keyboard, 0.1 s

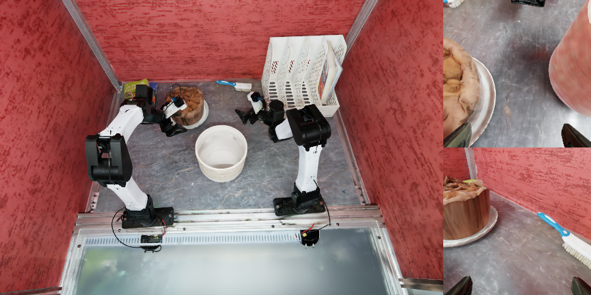R 97 855 669, -71 16 68, 68 -7 73, 89. L -177 806 542, 69 69 23, 37 -6 -93, 81. Camera 957, -1 89 46, 100 1 0

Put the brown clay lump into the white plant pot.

R> a8 f2 w2 q3 L> a10 f5 w4 i1 q1 l2 z5
